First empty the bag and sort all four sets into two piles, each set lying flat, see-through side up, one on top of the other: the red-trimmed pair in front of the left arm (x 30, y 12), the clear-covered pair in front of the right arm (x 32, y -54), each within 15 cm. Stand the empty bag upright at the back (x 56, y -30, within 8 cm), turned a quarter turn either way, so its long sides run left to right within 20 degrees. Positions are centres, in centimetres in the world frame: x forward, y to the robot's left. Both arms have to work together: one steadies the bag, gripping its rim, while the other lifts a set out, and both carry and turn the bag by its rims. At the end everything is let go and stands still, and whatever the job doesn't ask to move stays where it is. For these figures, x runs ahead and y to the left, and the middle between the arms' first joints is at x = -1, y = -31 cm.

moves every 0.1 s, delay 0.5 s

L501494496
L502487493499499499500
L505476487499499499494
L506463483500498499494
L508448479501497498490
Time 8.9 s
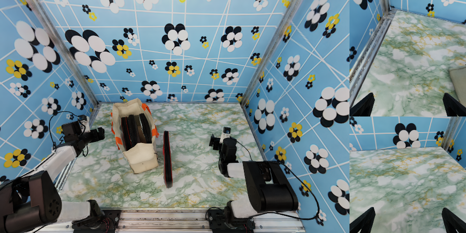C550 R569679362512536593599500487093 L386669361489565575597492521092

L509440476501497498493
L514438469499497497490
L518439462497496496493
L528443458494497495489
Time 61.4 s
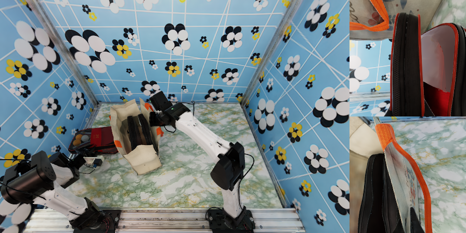C550 R475644361457578546590534527006 L390681347544519588502597478023

L505502497500503498490
L505502497500503498490
L505502497
L504501497
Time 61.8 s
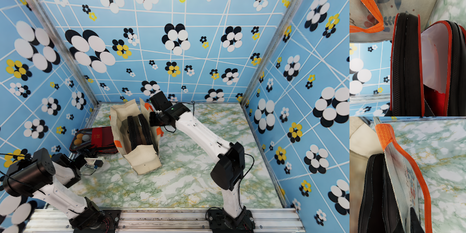C550 R475644361457578546590534527006 L391682347545517588500598481023

L504501497
L504501497
L504501497
R501501499499500500514 L504497499495502500516
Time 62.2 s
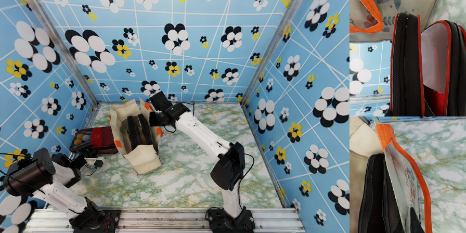C550 R475644361457578546590534527006 L391682347545517587499598482023

R501501499499500500514 L505494500492502503516
R503503498499501498523 L505492500488498504531
R510517491494501493515 L497482504492494510518
R516518486491500491518 L491484503491489513524
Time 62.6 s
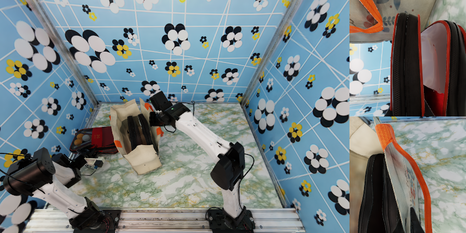C550 R475644361457577546590534527006 L391682347546516587499598482023

R520510484491500491511 L487487502490486514516
R523498483492500491508 L484489497490484515515
R525485483493500493500 L482491493489483515507
R528478482494500493500 L480489486496484516500
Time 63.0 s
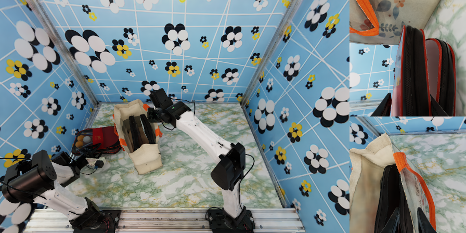C550 R472637364450570551587539530029 L395683345551525583505595468050

R530478479493500493500 L480490481500485515500
R522478475496499492500 L481493476503486513500
R514479471498499492500 L478491477505485513500
R495481466505499492505 L477484483505485512500
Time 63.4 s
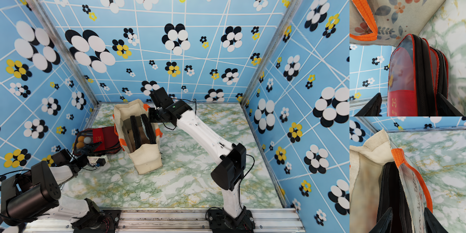C550 R474635363452572550588538529044 L398682343545539580506589454074

R478481462511499492505 L478479489504484511500
R456490461516500491507 L477473495500482505495
R444497470521502491505 L478471498496479500495
R450522490516505488505 L478467502492476494493
